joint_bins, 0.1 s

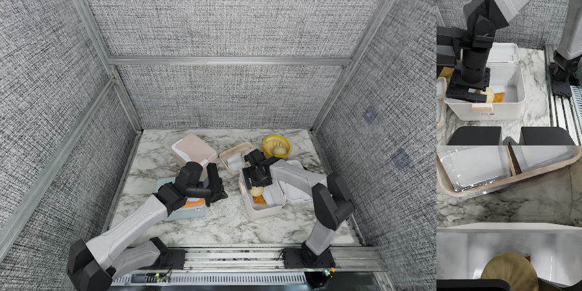R joints 32 102 69 -40 6 18, 297 -126 55, 31 6 -95, 22 -98 1, 69. L joints -41 62 51 -21 35 19, 180 37 219, 15 -89 -43, -98 -17 2, 0. Camera -121 66 900, 63 -1 -77, -1 -100 0

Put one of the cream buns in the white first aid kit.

128 128 126 131 128 128 220 128 128 128 128 128 128 0
